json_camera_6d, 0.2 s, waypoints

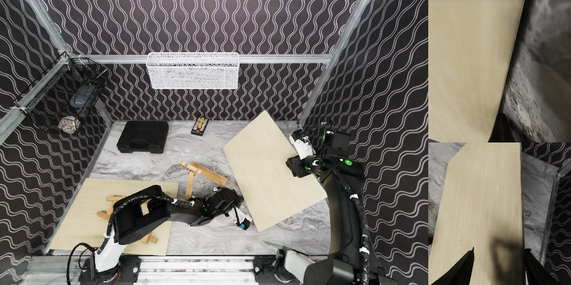R 304 69 681, -8 0 100, 94 -34 7, 58. L 119 250 813, 70 -1 71, -47 75 47, 0. Camera 800, 0 -63 -78
{"right": {"position": [0.304, 0.069, 0.681], "rotation": [-0.340, -0.940, -0.028, 0.937, -0.341, 0.073], "gripper": 0.058}, "left": {"position": [0.119, 0.250, 0.813], "rotation": [0.536, 0.663, -0.523, -0.466, 0.749, 0.472], "gripper": 0.000}}

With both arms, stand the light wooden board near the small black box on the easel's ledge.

{"right": {"position": [0.229, 0.075, 0.639], "rotation": [-0.462, -0.887, -0.011, 0.884, -0.459, -0.090], "gripper": 0.050}, "left": {"position": [0.118, 0.255, 0.814], "rotation": [0.526, 0.667, -0.528, -0.482, 0.745, 0.461], "gripper": 0.000}}
